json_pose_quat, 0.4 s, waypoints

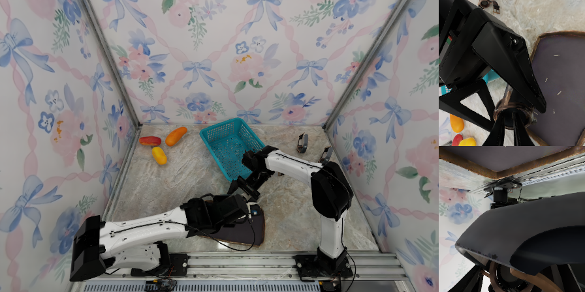R 176 35 171, -65 69 -31, -72 -69 -3, 67. L 168 46 182, 59 -37 -72, -80 -12 -59, 12. Camera -125 106 871, 63 -2 -77, 0 -100 2
{"right": {"position": [0.176, 0.035, 0.171], "rotation": [0.242, -0.746, 0.311, 0.536], "gripper": 0.067}, "left": {"position": [0.168, 0.046, 0.182], "rotation": [0.088, -0.653, 0.658, -0.365], "gripper": 0.012}}

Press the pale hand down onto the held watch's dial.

{"right": {"position": [0.176, 0.035, 0.173], "rotation": [0.246, -0.742, 0.308, 0.542], "gripper": 0.062}, "left": {"position": [0.160, 0.050, 0.188], "rotation": [0.081, -0.658, 0.660, -0.355]}}
